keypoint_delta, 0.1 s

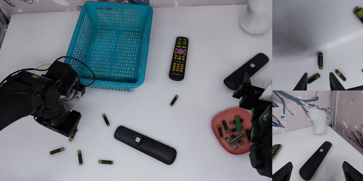R 339 597 344, 26 16 95, 96 10 -28, 87. L -227 669 235, -1 100 -2, 91 0 -40, 35. Camera 724, -3 88 47, 100 3 0

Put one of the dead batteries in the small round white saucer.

L502507500489499506510499495
